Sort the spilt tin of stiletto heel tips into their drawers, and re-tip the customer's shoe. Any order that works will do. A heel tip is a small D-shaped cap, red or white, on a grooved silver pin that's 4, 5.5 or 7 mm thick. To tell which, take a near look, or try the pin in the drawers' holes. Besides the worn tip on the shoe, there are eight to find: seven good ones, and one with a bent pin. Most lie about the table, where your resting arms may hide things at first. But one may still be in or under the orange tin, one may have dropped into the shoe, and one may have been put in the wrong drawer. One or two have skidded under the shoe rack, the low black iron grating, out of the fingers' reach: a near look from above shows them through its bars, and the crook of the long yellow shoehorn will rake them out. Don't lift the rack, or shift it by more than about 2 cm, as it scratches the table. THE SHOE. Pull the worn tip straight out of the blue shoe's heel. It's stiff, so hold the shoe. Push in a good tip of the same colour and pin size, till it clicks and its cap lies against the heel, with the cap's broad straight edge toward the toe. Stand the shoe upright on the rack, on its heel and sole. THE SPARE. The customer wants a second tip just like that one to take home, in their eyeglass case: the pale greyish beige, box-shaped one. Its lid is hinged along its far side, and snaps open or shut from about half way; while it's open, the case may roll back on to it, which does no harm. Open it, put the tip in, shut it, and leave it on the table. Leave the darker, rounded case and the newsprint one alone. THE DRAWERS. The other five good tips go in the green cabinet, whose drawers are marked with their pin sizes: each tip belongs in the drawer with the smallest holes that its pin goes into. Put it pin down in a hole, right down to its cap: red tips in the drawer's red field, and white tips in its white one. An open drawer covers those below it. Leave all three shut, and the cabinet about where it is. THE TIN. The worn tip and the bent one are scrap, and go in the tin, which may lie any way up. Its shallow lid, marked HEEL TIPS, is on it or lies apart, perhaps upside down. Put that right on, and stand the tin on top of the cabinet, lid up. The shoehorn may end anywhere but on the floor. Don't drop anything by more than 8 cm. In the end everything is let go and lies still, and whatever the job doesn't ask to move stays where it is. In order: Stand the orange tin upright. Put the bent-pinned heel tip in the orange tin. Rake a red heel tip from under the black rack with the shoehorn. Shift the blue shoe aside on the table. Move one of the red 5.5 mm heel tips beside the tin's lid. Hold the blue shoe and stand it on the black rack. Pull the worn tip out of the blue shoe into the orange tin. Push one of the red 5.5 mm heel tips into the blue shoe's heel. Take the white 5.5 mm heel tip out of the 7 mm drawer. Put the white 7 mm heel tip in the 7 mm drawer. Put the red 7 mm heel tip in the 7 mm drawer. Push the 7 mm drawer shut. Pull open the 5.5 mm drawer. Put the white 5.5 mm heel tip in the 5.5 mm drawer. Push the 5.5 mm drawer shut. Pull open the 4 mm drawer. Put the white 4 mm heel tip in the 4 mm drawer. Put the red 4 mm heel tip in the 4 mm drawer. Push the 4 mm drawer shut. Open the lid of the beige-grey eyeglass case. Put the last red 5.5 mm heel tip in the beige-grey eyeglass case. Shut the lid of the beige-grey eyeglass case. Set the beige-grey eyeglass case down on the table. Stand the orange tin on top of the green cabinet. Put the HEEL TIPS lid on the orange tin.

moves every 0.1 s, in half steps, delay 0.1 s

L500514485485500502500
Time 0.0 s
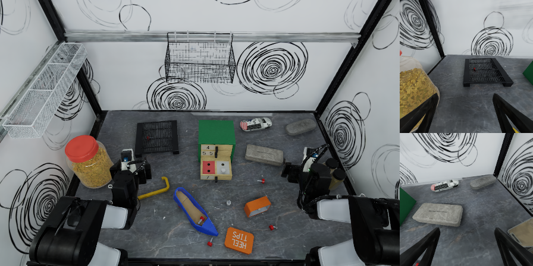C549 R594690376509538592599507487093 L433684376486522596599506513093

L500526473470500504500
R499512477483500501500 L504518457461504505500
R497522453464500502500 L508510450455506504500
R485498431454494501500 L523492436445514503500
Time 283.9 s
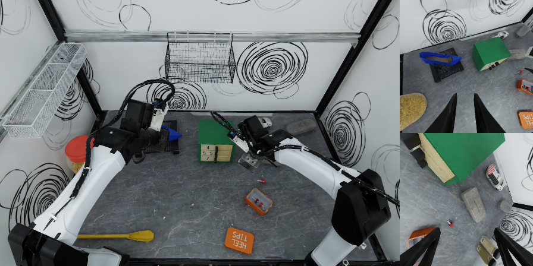C549 R551677380512587549556454569092 L466645374524571566594500465030

R590538478409434492500
R579544492420442504500
R570546504430450511500
R552562513446462513500
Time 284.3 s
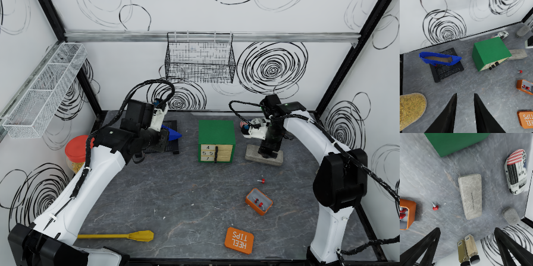C549 R567682390507598520535479591092 L466645374524571566594500465030

R537572523457474512500
R517570511469484507500
R505560506478494504500
R495532480481496501500
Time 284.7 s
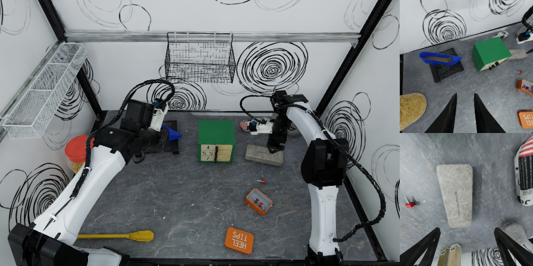C549 R576694401501600507527493596092 L466645374524571566594500465030

R491508474485498502500
R491496468487498502500
R492496464485498502500
R492500462485498500500
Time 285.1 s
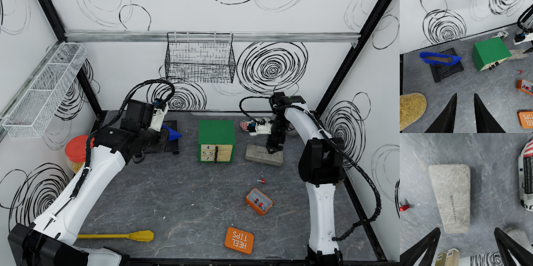C549 R576696403501600507527493596092 L466645374524571566594500465030

R492500462484498499500
R496500465485498500500
R494500471487498500500
R495500482492498500500
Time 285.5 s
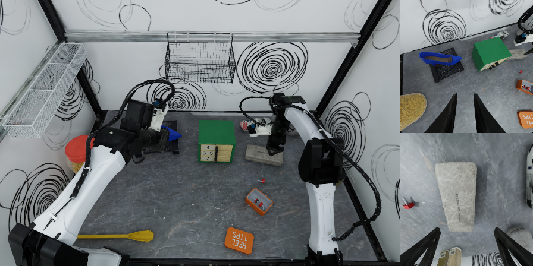C549 R576696400501600502527498596092 L466645374524571566594500465030

R495498488
R497498495
R498498499
hold
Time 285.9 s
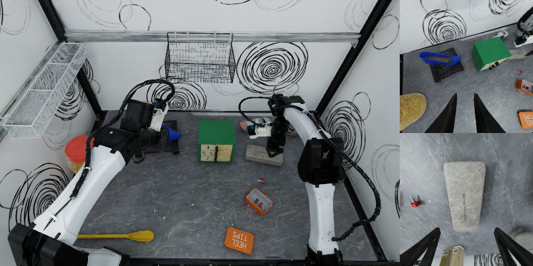C549 R575696398501600499526501597092 L466645374524571566594500465030

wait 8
R494514513508498500500
R489530522514498502500
R489544516512498501500
R490538512510498501500
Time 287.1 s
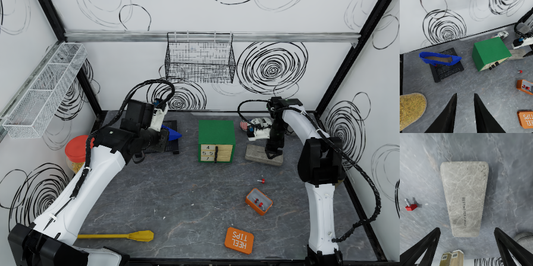C549 R574701398501600499525501597092 L466645374524571566594500465030

R494522513510498501500
R497514510510500501500
R501508504506500502500
R501506498502500501500
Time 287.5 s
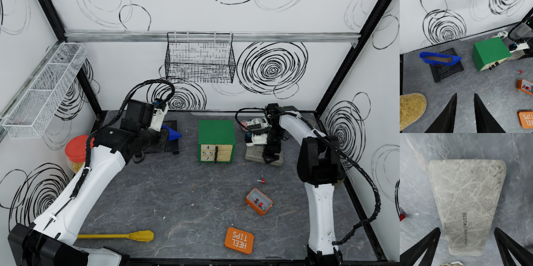C549 R574709397501600499524501597092 L466645374524571566594500465030

R499494502
R499494502
R500494500
R500494500
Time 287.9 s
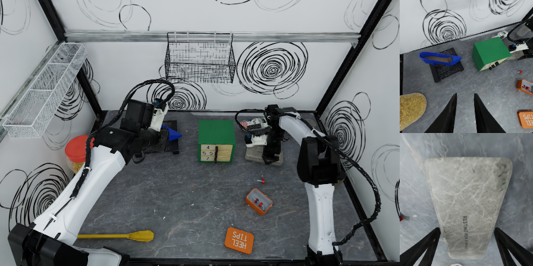C549 R574710397501600499524500597092 L466645374524571566594500465030

R500494500
R500494500
R500494500
R500492500
R500492500
R499492502
R499494502
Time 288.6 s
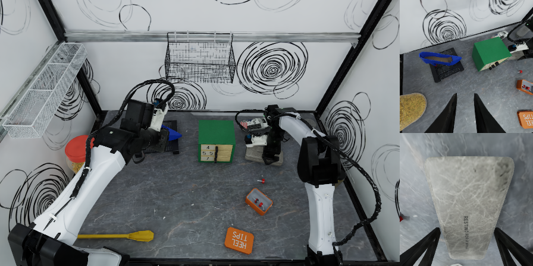C549 R574709397501600500524500597092 L466645374524571566594500465030

hold
hold
hold
R500498500500500500492
R500498500500500500492
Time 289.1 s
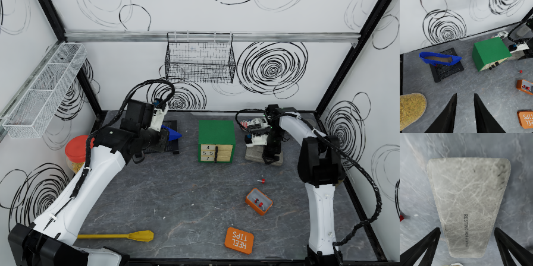C549 R574709397500600500524500597091 L466645374524571566594500465030

R500498500500500500484
R500498500500500500484
R500498500500500500484
R500498500500500500484
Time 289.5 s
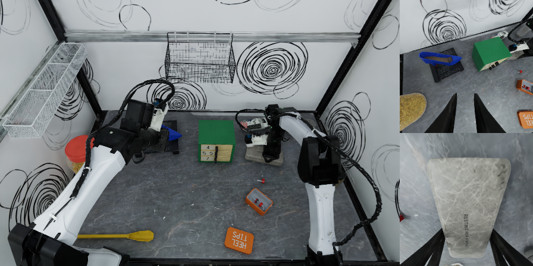C549 R574709397500600500524500597070 L466645374524571566594500465030

R500500500500500500484
R500500500500500500484
R500500500500500500492
R500500500500500500492
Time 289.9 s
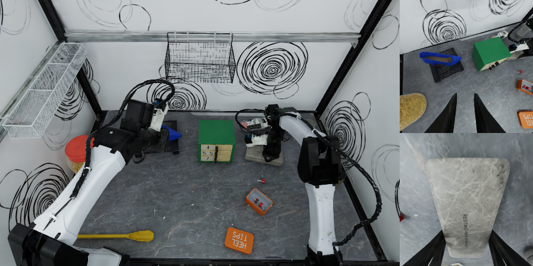C549 R574709397500600500524500597067 L466645374524571566594500465030

R500500500500500500492
hold
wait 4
L538488507521522494540
L574476511542546485540
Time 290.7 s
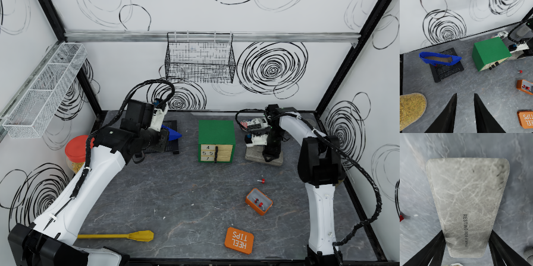C549 R574709397500600500524500597067 L467645375525571566594500465040

R499474496 L606484496558566481540
R498448491498498501490 L624482482566580480521
R493418494512494510490 L629486471573584480511
R489394501527490514490 L628484469577584479500
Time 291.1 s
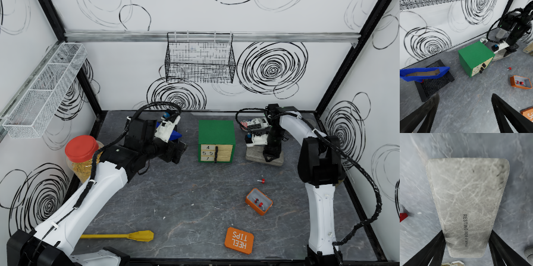C549 R573707397500600499524501597067 L479651372548556568581503441089

R487394488538484520490 L626486462581580480500
R483408478546480522490 L625484458583580479500
R485434464546476522490 L624488455586576477500
R487446461548474522490 L620500454586574477500
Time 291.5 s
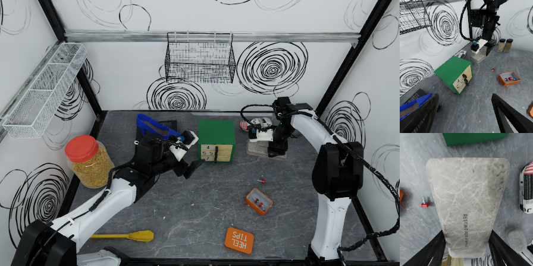C549 R571690390491598515517487598067 L496657366576533557554518418090

R488450457552472522490 L616512446583570479500
R484448454558470521490 L613514443582568476500
R483446445563468521490 L610520445578562477500
R482446441565466519490 L607530448571558479500
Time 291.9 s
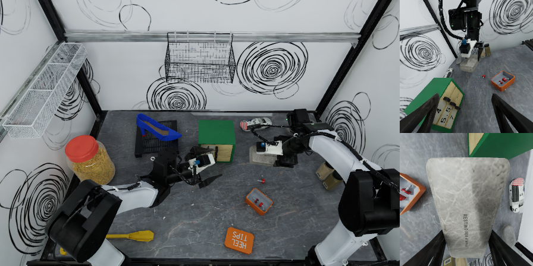C549 R570683375478592532506468595067 L514668360593513534527540413090

R484460441564468515490 L606532458558550481500
R486472442559470511490 L607524471549542483500
R492498456541480508490 L591512483535528487500
R499518468526490505490 L574512488519518493500
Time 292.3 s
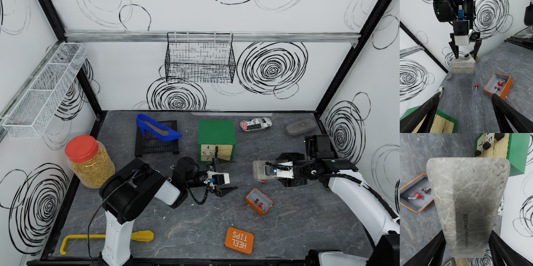C549 R569679359467579551496445583067 L531679356599503513509557419090

R502516494515496505490 L542506492509510496500
R502510509510498503490 L522504496505506497500
R500496521512498503490 L507506498
R500492523512498503490 L505508497
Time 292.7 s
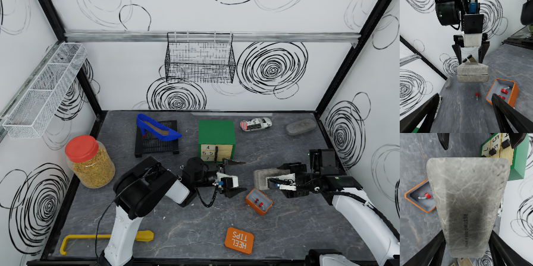C549 R569682354464577554494441580067 L538679355600500508506562421090

R500494521510500503490 L505508497
R499496518508500502490 L505510497
R500498515 L505508497
R499502510 L503504497
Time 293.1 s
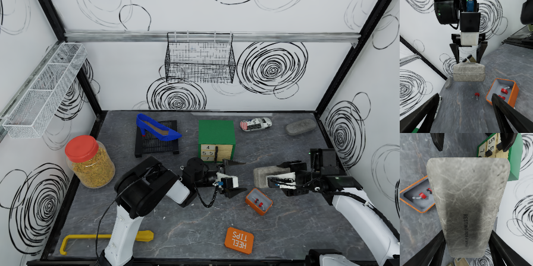C549 R569681356464574556494438578067 L538680355600500507506562421090

R500504506 L503500497
R499504502 L503498497
hold
hold
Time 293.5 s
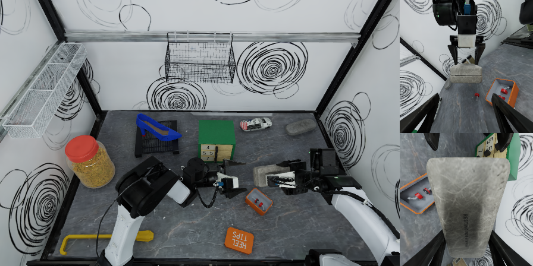C549 R569681357463573557494437577067 L538680354600500506505562422090

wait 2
L517504505499496504500
L536506513496494507500
L549504512496494507500
L549506512496494505500
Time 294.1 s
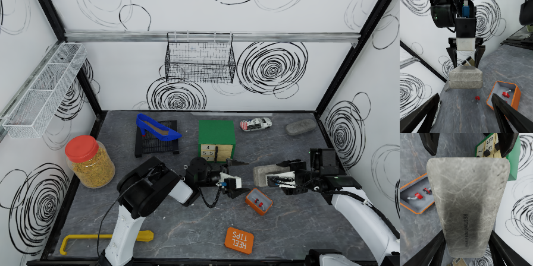C549 R569681357463573557494437577067 L542678354600499505504563423090

L538512511496494505500
L532514512496494505500
L524510511496494505500
L518506509497496503500
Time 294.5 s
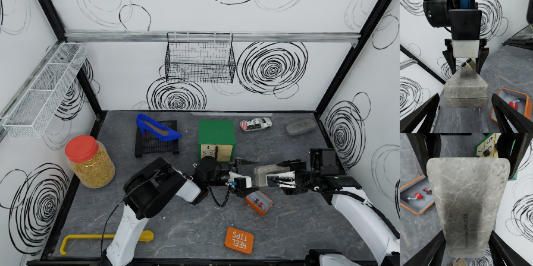C549 R569681357463573557494437577067 L549678354600499505504564423090

L510506509497496503500
L504510509497494503500
L500510508495494503500
L500510508497494503500
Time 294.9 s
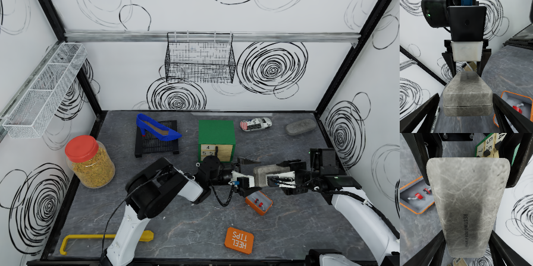C549 R569681357463573557494437578067 L551677354600499505504564423090

L500510508497496503500
L500510506497496503500
L498508506497496503500
L499506504
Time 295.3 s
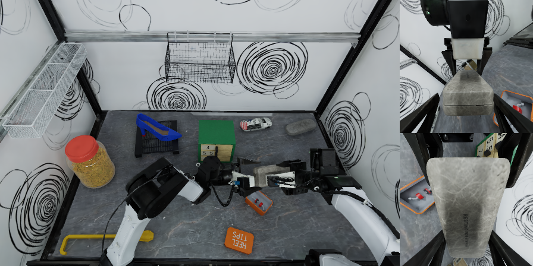C549 R569681356463574557494437578067 L551678355600500506505563423090

hold
hold
hold
hold
